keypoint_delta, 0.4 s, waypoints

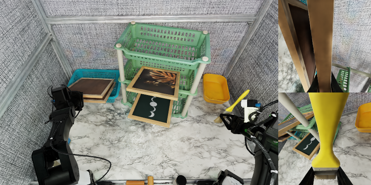R 380 615 370, -39 42 82, 87 45 18, 37. L -326 679 550, 5 49 87, 4 -87 49, 14. Camera 893, -1 77 64, 100 1 0

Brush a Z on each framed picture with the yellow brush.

R500500500533516507468483493 L501520518500514491501490504
